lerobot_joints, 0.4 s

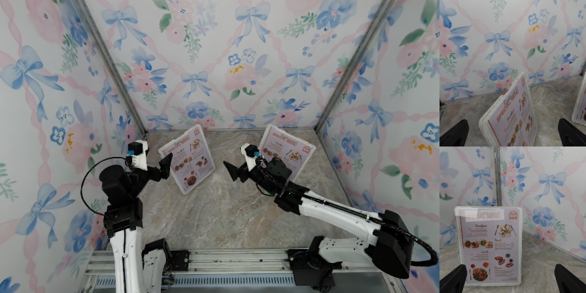R joints 50 73 50 21 6 -1, 298 12 320, 73 68 -5, 68 -73 2, 89. L joints 18 40 52 -17 36 2, 277 289 374, 94 -32 -10, -32 -95 2, 92. Camera -116 64 885, 64 1 -77, -1 -100 -2
{"right_j1.pos": 50.0, "right_j2.pos": 73.1, "right_j3.pos": 49.7, "right_j4.pos": 21.0, "right_j5.pos": 6.2, "right_j6.pos": -1.0, "right_grip.pos": 97, "left_j1.pos": 18.0, "left_j2.pos": 40.3, "left_j3.pos": 51.6, "left_j4.pos": -17.3, "left_j5.pos": 35.7, "left_j6.pos": 2.4, "left_grip.pos": 99}

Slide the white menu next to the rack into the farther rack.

{"right_j1.pos": 49.8, "right_j2.pos": 71.7, "right_j3.pos": 48.7, "right_j4.pos": 20.5, "right_j5.pos": 5.6, "right_j6.pos": -1.1, "right_grip.pos": 97, "left_j1.pos": 17.8, "left_j2.pos": 39.7, "left_j3.pos": 51.4, "left_j4.pos": -18.6, "left_j5.pos": 34.4, "left_j6.pos": 3.6, "left_grip.pos": 100}
